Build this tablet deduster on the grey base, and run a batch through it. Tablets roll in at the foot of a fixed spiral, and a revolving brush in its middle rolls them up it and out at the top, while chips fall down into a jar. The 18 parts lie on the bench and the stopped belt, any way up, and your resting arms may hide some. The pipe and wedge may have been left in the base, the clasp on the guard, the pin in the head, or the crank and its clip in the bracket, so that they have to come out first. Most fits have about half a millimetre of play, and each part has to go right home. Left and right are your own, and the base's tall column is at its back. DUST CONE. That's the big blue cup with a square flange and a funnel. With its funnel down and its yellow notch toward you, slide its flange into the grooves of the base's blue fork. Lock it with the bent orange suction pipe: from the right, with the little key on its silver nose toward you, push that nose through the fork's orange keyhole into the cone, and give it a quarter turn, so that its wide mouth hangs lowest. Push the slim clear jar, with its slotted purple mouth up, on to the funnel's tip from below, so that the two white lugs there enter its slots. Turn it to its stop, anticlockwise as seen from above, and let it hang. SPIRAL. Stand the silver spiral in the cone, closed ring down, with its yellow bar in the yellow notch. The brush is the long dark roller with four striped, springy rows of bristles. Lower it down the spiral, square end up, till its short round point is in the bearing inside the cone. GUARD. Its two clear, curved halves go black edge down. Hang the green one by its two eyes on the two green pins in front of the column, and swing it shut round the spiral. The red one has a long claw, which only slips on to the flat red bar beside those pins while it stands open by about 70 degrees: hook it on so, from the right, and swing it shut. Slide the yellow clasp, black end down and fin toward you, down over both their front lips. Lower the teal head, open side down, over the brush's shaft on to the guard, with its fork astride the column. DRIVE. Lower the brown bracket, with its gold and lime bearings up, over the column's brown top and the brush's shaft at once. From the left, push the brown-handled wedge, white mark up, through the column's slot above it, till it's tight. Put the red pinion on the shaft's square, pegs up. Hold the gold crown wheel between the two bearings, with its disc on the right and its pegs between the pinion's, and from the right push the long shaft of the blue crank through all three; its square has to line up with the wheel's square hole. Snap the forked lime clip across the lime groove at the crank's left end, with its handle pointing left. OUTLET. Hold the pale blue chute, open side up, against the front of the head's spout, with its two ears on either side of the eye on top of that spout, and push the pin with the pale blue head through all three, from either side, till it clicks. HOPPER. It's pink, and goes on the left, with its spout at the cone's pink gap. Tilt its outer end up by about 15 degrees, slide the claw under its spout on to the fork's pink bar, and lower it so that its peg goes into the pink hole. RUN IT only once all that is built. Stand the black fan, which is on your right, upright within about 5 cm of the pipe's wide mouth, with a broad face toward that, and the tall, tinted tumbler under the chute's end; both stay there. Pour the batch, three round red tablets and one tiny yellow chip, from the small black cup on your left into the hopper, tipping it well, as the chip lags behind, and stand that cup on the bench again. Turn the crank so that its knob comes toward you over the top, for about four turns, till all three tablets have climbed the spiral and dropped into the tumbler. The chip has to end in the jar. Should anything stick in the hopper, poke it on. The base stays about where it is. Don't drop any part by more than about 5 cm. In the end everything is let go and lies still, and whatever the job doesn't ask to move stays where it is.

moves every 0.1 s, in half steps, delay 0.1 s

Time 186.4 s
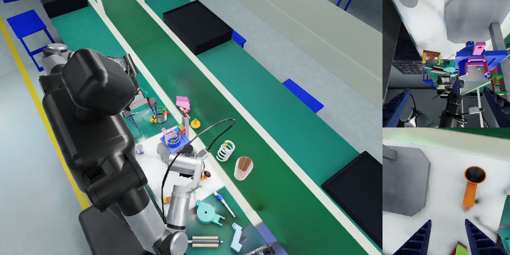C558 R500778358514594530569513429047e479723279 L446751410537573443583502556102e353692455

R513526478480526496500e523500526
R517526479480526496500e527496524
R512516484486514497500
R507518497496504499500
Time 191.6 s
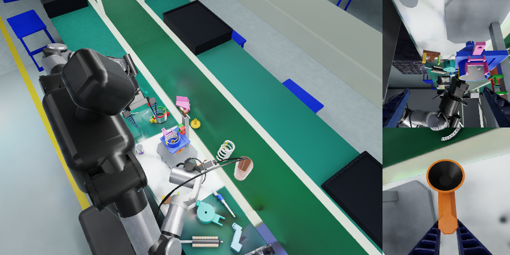C558 R502791371518578560538550422022e470722270 L446751410537573443583502556103e353692455

R494510519531512509490
R494506519531510509490
R491504514533510509490
R492502508531508509490
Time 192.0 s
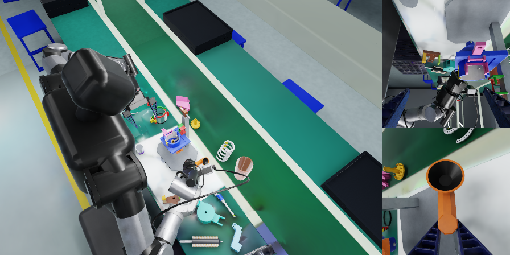C558 R501791376518562576528571435022e469719266 L446751410537573443583502556103e353692455

R491500504530506511490
R488492510528502510490
R499502496515504507490e570460497
R500508498507504504490e584460518
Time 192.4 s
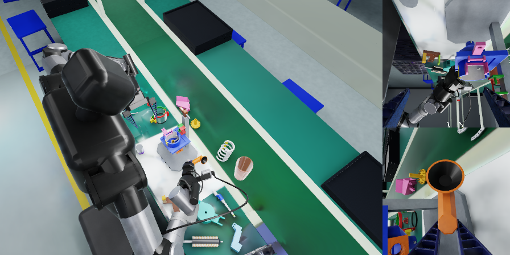C558 R500789377517550585522582447022e479713265 L446751410537573443583502556103e353692455

R497496497513502505490
R492486492521496507490
R490482492528498510490
R490478492530498513490
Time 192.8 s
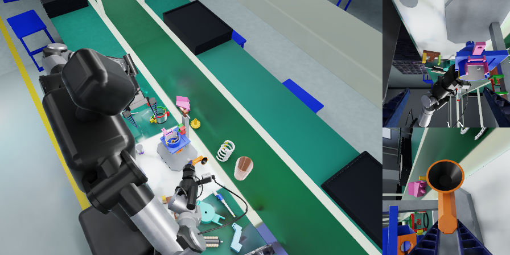C558 R499786377516537592515591461022e492707270 L446751410537573443583502556103e353692455

R490476490530500515490
R492474488530500513490
R490474488532500513490
R492474490530500515490
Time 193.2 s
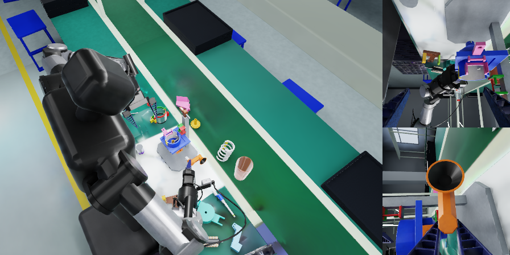C558 R497780375513516598504599484022e493709274 L446751410537573443583502556103e353692455

R492474492530500515490
R487486503517500508490
R483500511
R486498515502500500490
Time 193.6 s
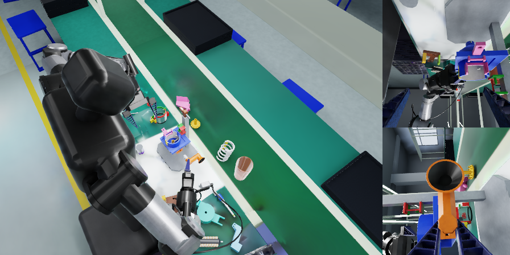C558 R494777376512504599498600496022e491713277 L446751410537573443583502556103e353692455

R489496514
R492498510
R494498507502502500490
R492498508
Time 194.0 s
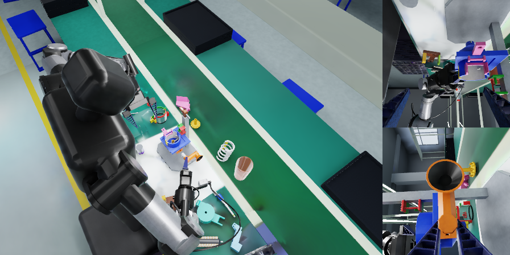C558 R492776378512503599498600497022e490715278 L446751410537573443583502556103e353692455

R492498508
R494498507502500502490
R497498505
hold
